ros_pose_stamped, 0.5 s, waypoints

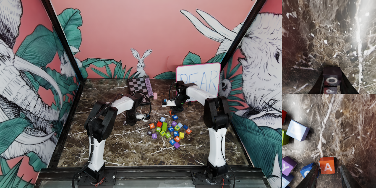R 409 -154 33, -3 29 -96, 100 3 -3, 43. L 320 131 18, -1 1 -100, -100 1 1, 29. Camera -123 87 863, 64 -2 -77, -1 -100 2
right_pose: {position: {x: 0.4086, y: -0.1544, z: 0.0332}, orientation: {x: -0.690, y: -0.709, z: -0.092, w: 0.113}}
right_gripper: {position: 0.0434}
left_pose: {position: {x: 0.3204, y: 0.1311, z: 0.0182}, orientation: {x: 0.705, y: -0.710, z: -0.008, w: 0.002}}
left_gripper: {position: 0.0287}

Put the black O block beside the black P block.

right_pose: {position: {x: 0.4085, y: -0.1557, z: 0.0298}, orientation: {x: -0.692, y: -0.708, z: -0.092, w: 0.107}}
right_gripper: {position: 0.0440}
left_pose: {position: {x: 0.3235, y: 0.1323, z: 0.0203}, orientation: {x: 0.707, y: -0.707, z: -0.004, w: 0.001}}
left_gripper: {position: 0.0423}
